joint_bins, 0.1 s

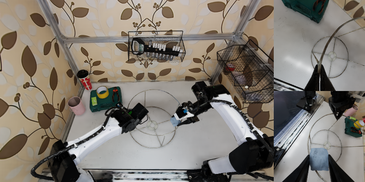R joints 5 82 80 -87 -45 -107, 221 -165 250, -6 71 -70, 93 30 23, 44. L joints -52 90 78 -58 -27 -77, 276 73 190, 54 2 -84, 42 -87 24, 3. Camera -107 42 879, 66 -3 -75, -9 -100 -4

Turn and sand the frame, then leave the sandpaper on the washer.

128 128 128 128 128 128 0 138 127 126 135 140 150 0
